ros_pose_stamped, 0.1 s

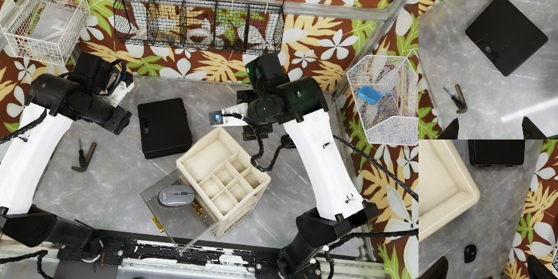R 320 -117 331, 42 26 -87, 85 23 48, 77. L 306 230 305, 45 -2 -89, -39 -90 -18, 66. Camera -91 -46 887, 52 2 -86, 9 -100 3
right_pose: {position: {x: 0.3199, y: -0.1171, z: 0.3310}, orientation: {x: 0.573, y: 0.778, z: 0.237, w: 0.096}}
right_gripper: {position: 0.0769}
left_pose: {position: {x: 0.3061, y: 0.2302, z: 0.3054}, orientation: {x: -0.948, y: 0.218, z: -0.229, w: 0.044}}
left_gripper: {position: 0.0656}

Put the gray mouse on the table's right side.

right_pose: {position: {x: 0.2973, y: -0.0900, z: 0.3539}, orientation: {x: 0.561, y: 0.776, z: 0.267, w: 0.108}}
right_gripper: {position: 0.0779}
left_gripper: {position: 0.0664}
